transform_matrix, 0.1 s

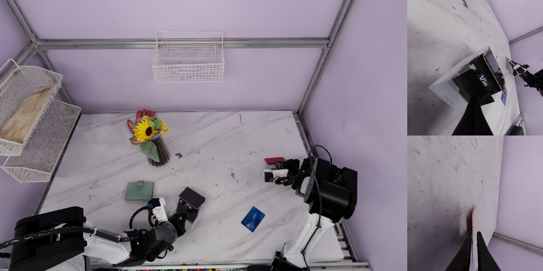R 416 -388 27, 81 31 -50, 52 4 86, 7. L 191 6 47, 72 -46 -52, 10 -68 73, 0. Camera -115 -65 882, 63 -1 -78, -2 -100 0
right matrix: -0.290 0.515 0.806 0.416 0.949 0.043 0.314 -0.388 0.127 0.856 -0.501 0.027; gripper: 0.007
left matrix: 0.687 0.097 0.720 0.191 0.575 -0.677 -0.458 0.006 0.444 0.729 -0.521 0.047; gripper: 0.000

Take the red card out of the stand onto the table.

right matrix: -0.289 0.516 0.806 0.414 0.949 0.043 0.312 -0.388 0.127 0.856 -0.502 0.027; gripper: 0.013
left matrix: 0.698 0.100 0.709 0.186 0.559 -0.695 -0.453 0.009 0.448 0.712 -0.541 0.041
